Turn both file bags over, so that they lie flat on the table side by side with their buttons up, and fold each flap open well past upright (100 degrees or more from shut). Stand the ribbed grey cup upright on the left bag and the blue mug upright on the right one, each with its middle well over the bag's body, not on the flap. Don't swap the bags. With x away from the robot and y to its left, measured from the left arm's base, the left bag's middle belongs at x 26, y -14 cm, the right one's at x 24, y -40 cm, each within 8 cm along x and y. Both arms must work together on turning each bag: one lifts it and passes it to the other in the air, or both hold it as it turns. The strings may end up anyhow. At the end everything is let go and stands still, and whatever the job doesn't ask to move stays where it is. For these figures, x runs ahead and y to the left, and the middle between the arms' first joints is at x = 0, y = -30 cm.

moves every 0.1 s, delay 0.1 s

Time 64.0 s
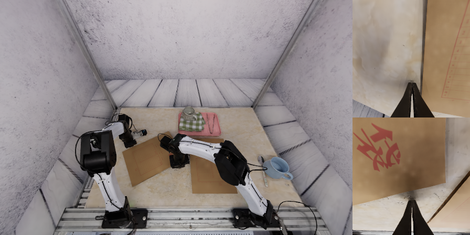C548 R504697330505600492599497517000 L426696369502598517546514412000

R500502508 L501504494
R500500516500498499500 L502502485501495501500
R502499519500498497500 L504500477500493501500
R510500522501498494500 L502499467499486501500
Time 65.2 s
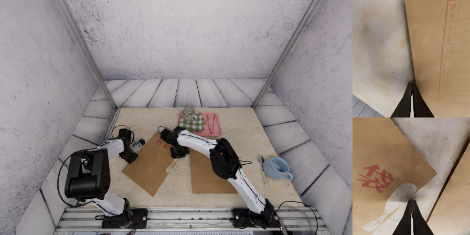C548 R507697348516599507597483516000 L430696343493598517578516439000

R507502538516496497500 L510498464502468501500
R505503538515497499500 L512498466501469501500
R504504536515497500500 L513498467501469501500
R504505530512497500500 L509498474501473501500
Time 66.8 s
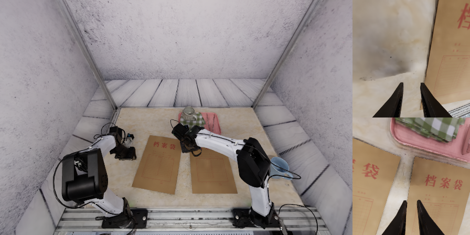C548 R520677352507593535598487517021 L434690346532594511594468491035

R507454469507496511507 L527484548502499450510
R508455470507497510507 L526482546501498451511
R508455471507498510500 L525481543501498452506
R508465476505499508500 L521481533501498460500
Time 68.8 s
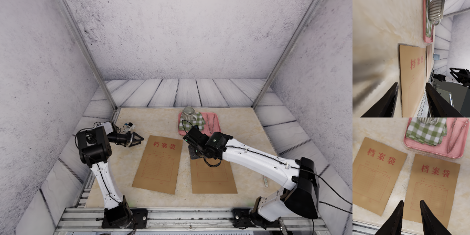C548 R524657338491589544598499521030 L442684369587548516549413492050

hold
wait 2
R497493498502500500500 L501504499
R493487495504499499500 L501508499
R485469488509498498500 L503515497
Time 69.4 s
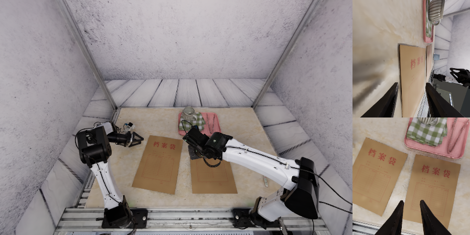C548 R523657337491589545597499522030 L442684369587548516549413492050

R479453484513498497500 L504522496
R470437478518497496500 L506523495500499501500
R468433473521498494500 L508520497
R471445472520500491500 L513512498
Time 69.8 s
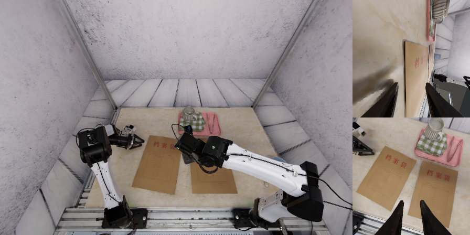C548 R510638328484580558595498530030 L443690366587547515549413494050

R475459475518502488500 L519505500
R487477485514504487500 L525505498502501504500
R495485492512504488500 L528505497502502505500
R505494499508504490500 L524502499502501504486
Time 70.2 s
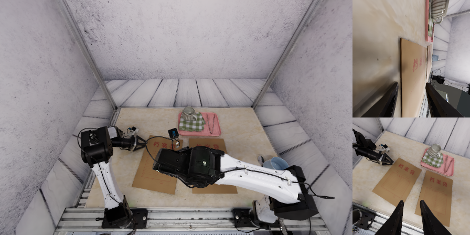C548 R500627319484571568594490532030 L449690366588544517545411495050

R508497503505504493500 L520498501502500504486
R507499506503504495500 L512486505501499500472
R504500506502503496500 L506472510502499497480
R502501505502502496500 L503462510503499494479
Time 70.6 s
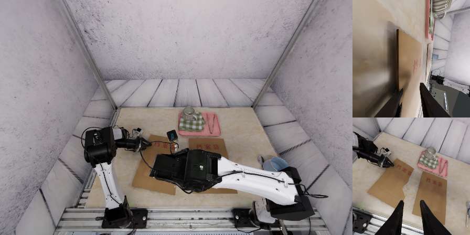C548 R501625318488569571594485530030 L455691365589544514545411497022

R502502505502502496500 L504453509503499492489
R501503504502501496500 L505457504502499493490
R501501503 L504463501502500496500
R501499501 L505466500503499501500
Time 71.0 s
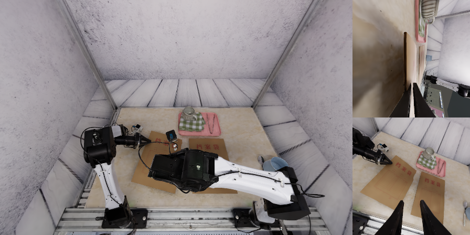C548 R501626319491568572594482529030 L456683367592536515537407498002

L505468500503498506500
L514454498503495514500
L522443496504492521500
L529432497504488527500
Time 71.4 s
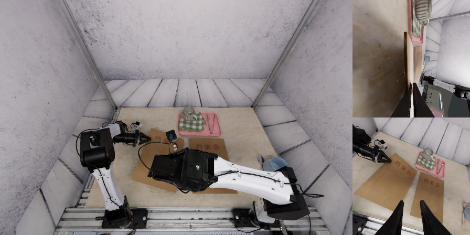C548 R501625319492568573594481528030 L460671365589543517544410498001

L529427500505485530500
L526437502503481532500
L523446504502478533500
L520457503502476534500
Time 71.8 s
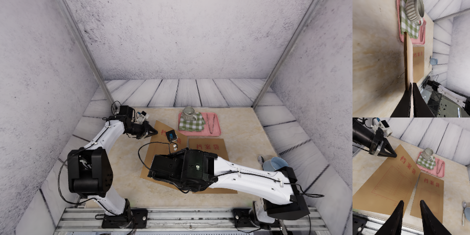C548 R501625319492568573594481528030 L472651363574563524565424497001

L518463501502475534500
L514467499503474534500
L512466500505473534500
L509469501506473534500
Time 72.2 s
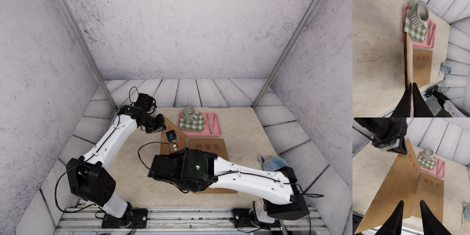C548 R501625319492568573594481528030 L487636361543583534587452506001

L507475502505474534500
L498484502504476529500
L491487502504479523500
R495500500499500503500 L487489501504482513500
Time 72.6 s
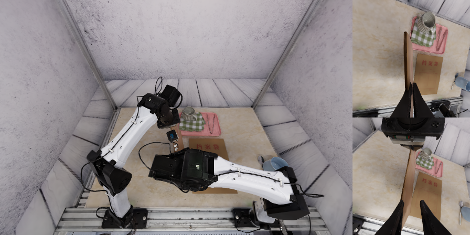C548 R503626319494568573594478527030 L493631361515591539596478515001

R493499500499500504500 L492489502505486505500
R493499500499500504500 L497489503506489499500
R494499499499500504500 L501489504506491497500
R497501499 L503489505507494497500
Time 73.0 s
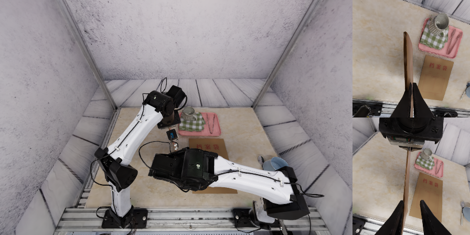C548 R502625320492567573594481527030 L491631360502592538596488524001

R502503499 L502489506507495498500
R504503499 L500489507507497498500
R505503499500500497500 L499490507506498499500
R505502499500500497500 L498491505505499499500
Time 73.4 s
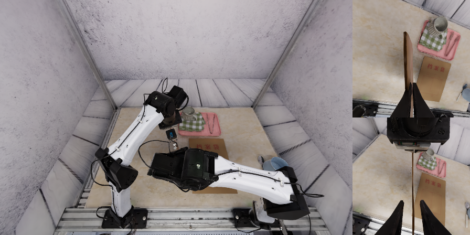C548 R500625319490568573595484528030 L492631360502592540595486528001

R504502499 L498492503504499499500
R504502499 L498493501
R503502500 L498495499
R502501500 L498497498
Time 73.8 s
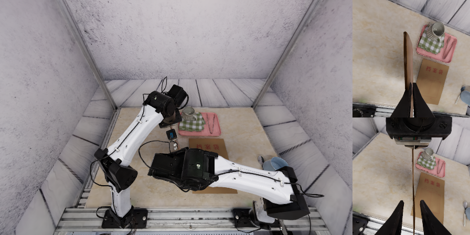C548 R501625319491568573594482528030 L491629361502590544595484528001

hold
L500504499
L500505499
L500504499
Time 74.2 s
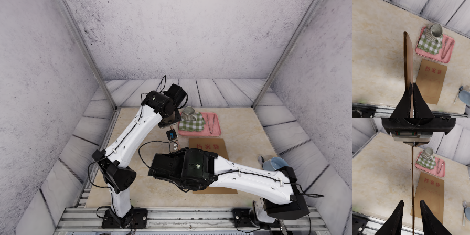C548 R501626319492568573594481528030 L491628361503589545594483528001

L500504500
L501502500
L501502500
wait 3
R500503503
R501507505
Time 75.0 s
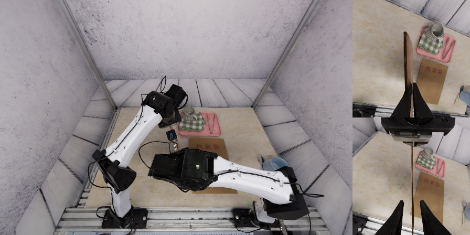C548 R502626319493568573594481528030 L491628361502590544594483528001

R501515510
R500518514
R499515515500500504500
R496511515500500505500
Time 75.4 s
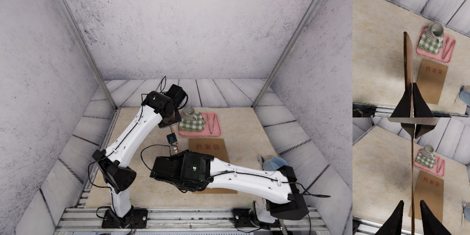C548 R503633321495569573593477528030 L491628361502590544594483528001

R493503510500499505500
R493499505500498505500
R495498503499499504500
R496499502499499503500
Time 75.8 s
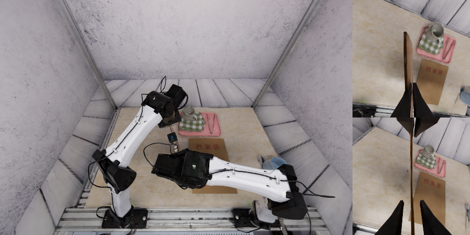C548 R502635323494567574594479527030 L491628361502589545594484528001

R497498502499499503470
R497498502499499503470
R497499501499499502488
R496501500
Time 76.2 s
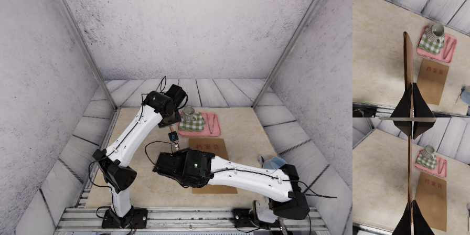C548 R503634324492568573595481527001 L491628361502590544595484528001

R496502499 L502501498
R497501499 L502501498
R497501500 L502501498499500500530
R497501500 L501501499499500500530
R498501500 L499494502503500501520
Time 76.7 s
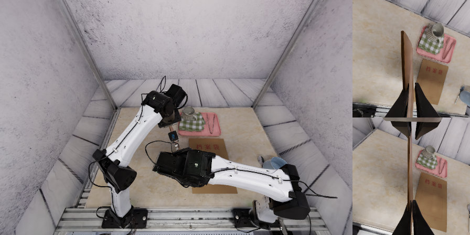C548 R502634324491568573594481528001 L491628361503590544594483528019

L494488506507499503500
R497503498499503504500 L484477510514501506500
R492505496497505508500 L475466513520503509500
R481509490495508517500 L459462509519512510500
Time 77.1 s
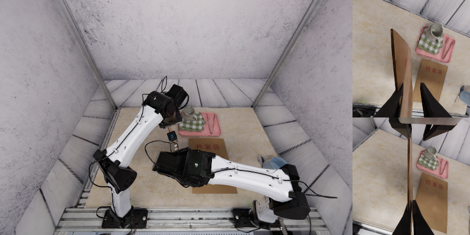C548 R501634324490568573594482529001 L491627361502589546595484527029

R471513485492510525500 L446460505517520512500
R462515480490512532500 L437465501512527513500
R458517478489514536500 L438471499508532514500
R456518479488515538500 L456481498505531512500
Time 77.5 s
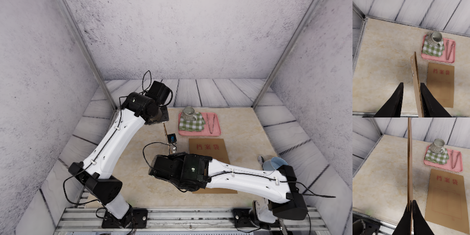C548 R492638319479570568597508522001 L472617361503583556599492508029

R455519479488516539500 L472488497504528510500
R463523482489514540500 L488494497503521508500
R471527485490513542500 L496495498503515505500
R489535490492509544500 L498494499503509503500
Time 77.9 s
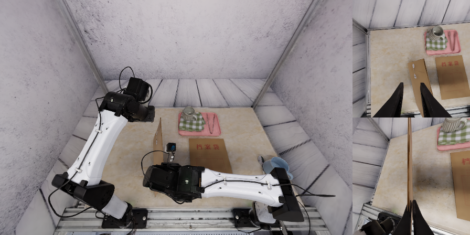C548 R484648313466568565592539508001 L466616360508583555599498488029

R498534493494506548500 L497494499503505502500
R504541496496502547500 L496493500504503502500
R503546497497500545500 L495493500504502501500
R501543497498498538500 L495494500503501501500
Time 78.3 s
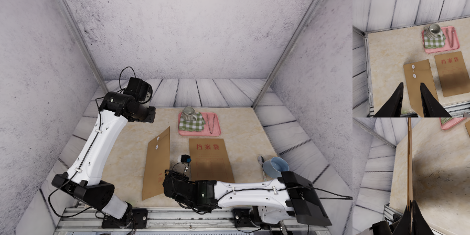C548 R488660311446552566570572501001 L467616360510583554599499483029

R501537497499497531500 L496494501503500500500
R498526496499496521500 L498496502
R498519496499496513500 L499498502
R497509496499496506500
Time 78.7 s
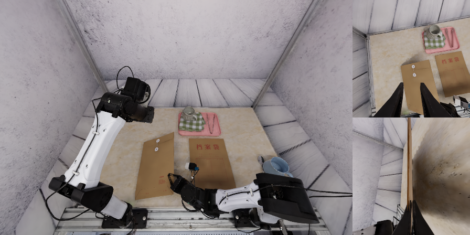C548 R490672312433534566546589500001 L466615359510582556598500482029

R497505496499497503500
R497503497498497502500
R498503497
R499503498
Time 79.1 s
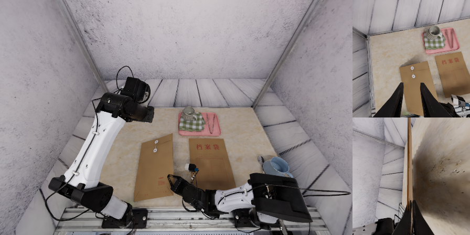C548 R489673311431533564543590500001 L465615360510582557598500482029

R500503498
R500503499
R500502499
R500502499
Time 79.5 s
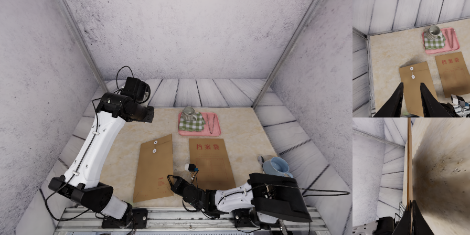C548 R489673310430532563542591500001 L465615360510582557598500483029

R500502499
hold
hold
hold
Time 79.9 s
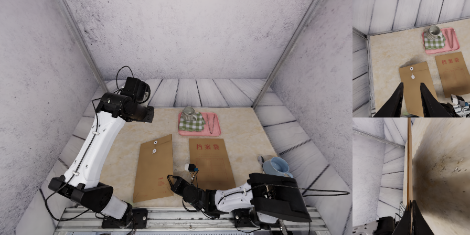C548 R489674310429532563541591500001 L465615360510582557598500483029

hold
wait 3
R501502500500500499515
R501502500500500499515
R502507500500499498525
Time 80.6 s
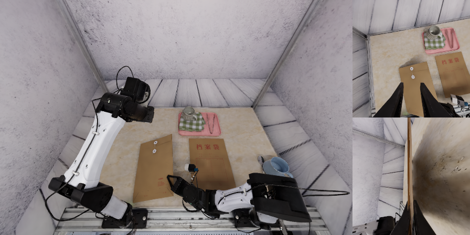C548 R489674310429533563542591500009 L465615360510582557598500483030

R503510501500498498514
R505521501498495496520
R506527501497493495513
R504527501496489494516
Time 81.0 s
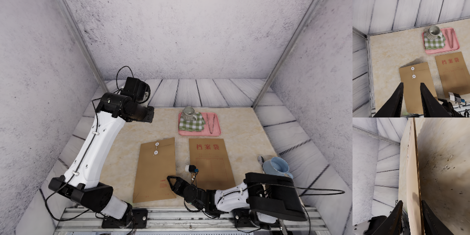C548 R492683310430541559548587497040 L465615360510582557598500483030

R500525499495486494510
R504514498496486495506
R510507496497487496500
R520499496498489496500
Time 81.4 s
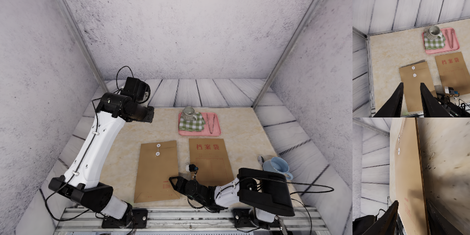C548 R495692311428550548555583496050 L465615360510582557598500483030

R527491497499490496500
R537478502500493496500
R540466508501494498500
R548466518501494501500
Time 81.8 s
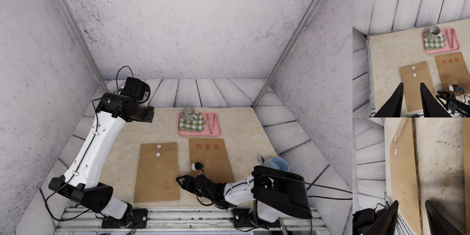C548 R505689311428554543558581496050 L465615360510582557598500483030

R555477525501494501500
R564495527499492498500
R563500524499489498500
R559497523500486501500
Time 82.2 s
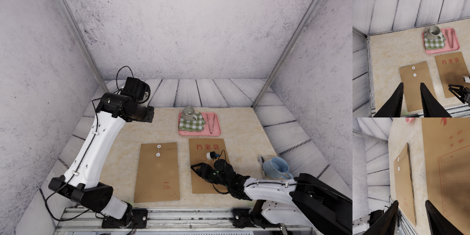C548 R529682327429554546556582491050 L465615360510582557598500483030

R556494521501484503500
R554491520502482504500
R551486524504482505500
R551485526505482505500
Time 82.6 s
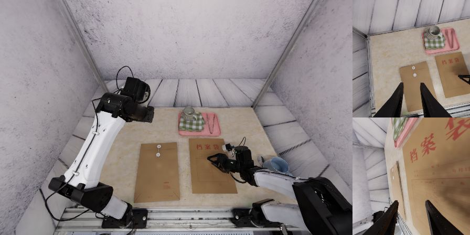C548 R553683339427554542555583488050 L465615360510582557598500483030

R552487525504482505500
R554489524503483505500
R554490522503485505500
R542497517503487505500
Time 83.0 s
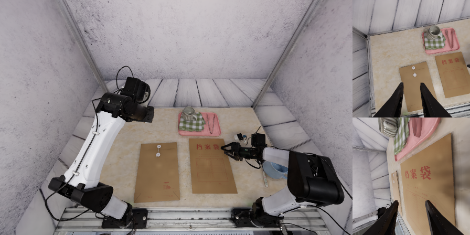C548 R571682352424552538553584491050 L465615360510582557598500483030

R529504513502488505500
R513508507501490505500
R503507506502493504500
R499500502503495503500
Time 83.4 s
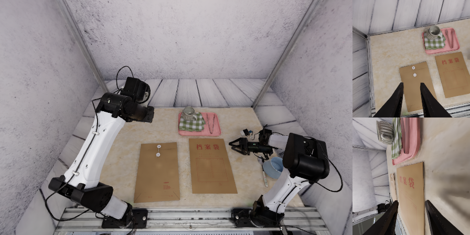C548 R583686360420551532552585494050 L465615360510582557598500483030

R498494502504497503500
R498491503504498503500
R498490503503498503500
R498491503503498502500
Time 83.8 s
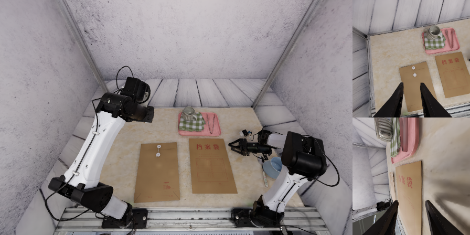C548 R583688360419550531552586496050 L465615360510582557598500483030

R498491503503498502500
R498493502502499502500
R498496500
R499497500
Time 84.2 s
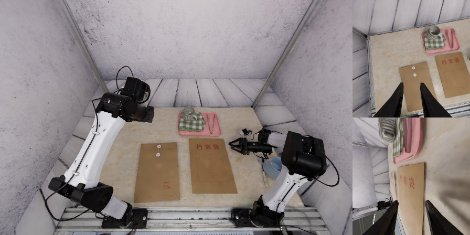C548 R583686360418548531550586498050 L465615360510582557598500483030

hold
hold
hold
hold
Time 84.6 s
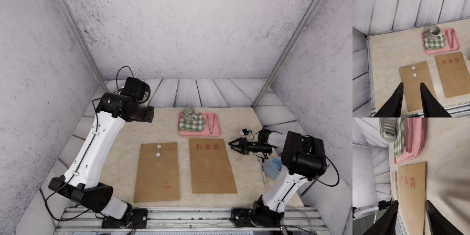C548 R583685360418548531550587498050 L465615360510582557598500483030

R501503500 L506501496501500501500
R501506499 L512502492
R501514498 L526503483504502502500
R502521496 L539503477506503502500
R499523495 L551504469509503502500
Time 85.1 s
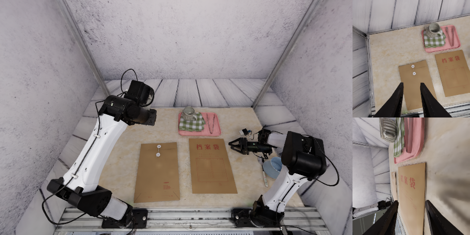C548 R583687361418548531550587499050 L471617354509582556598503480030

R496521494 L557503467511502502500
R489514496 L559504467512500502500
R482509498 L559504469512498502500
R476506499 L557505470512496502500
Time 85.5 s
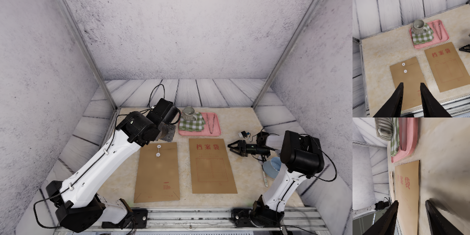C548 R581691359417547531549587499050 L492619339512578562595509470030

R473504500 L558508470511495502500
R477501501499502499487 L559512470509495503500
R481498504499503499487 L560511468509495503500
R490488507500503502475 L553507470509495502500
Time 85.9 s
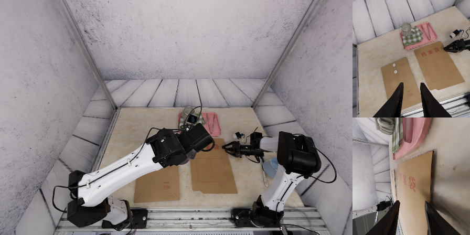C548 R572692358415545528546589498038 L514623327512573567594514468030

R496477511501503504481 L545506472508495502500
R499467510502503506478 L530505481507495503500
R498460509502502508487 L520504488505495503500
R497462506502501508487 L507503495504496504500
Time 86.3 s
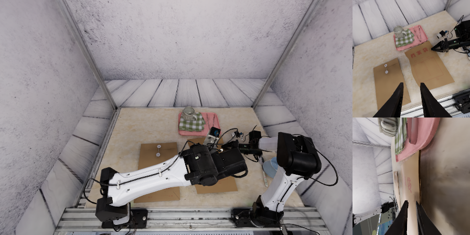C548 R571686360414541530542591497006 L528625318511569571594515470030

R497467503501501506495 L501502499503497504500
R496474501 L499502500503498504500
R496478500499502498500 L500503500502499504500
R490465501499504491500 L502503500502500503500
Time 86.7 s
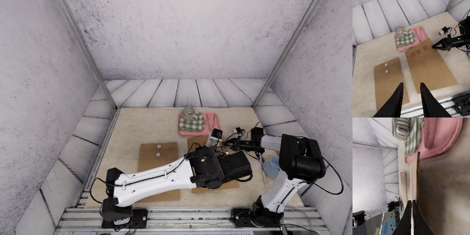C548 R570679361412536531537593499001 L528624318509569572595516473030

R483452502499506484500 L502503500502500503500
R476437503498509476500 L502503500
R475431504497513471500
R476438505495516468500
